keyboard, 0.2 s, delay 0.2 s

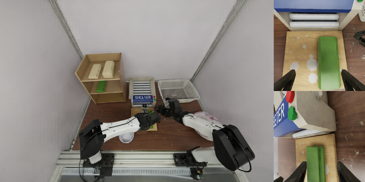R 168 709 378, -52 68 51, 76 64 -9, 52. L 50 688 304, 5 79 61, 100 -3 -4, 90. Camera 795, -1 77 64, 100 1 0

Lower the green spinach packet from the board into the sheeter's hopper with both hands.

R> x1 L> d9 f4 s5 k1
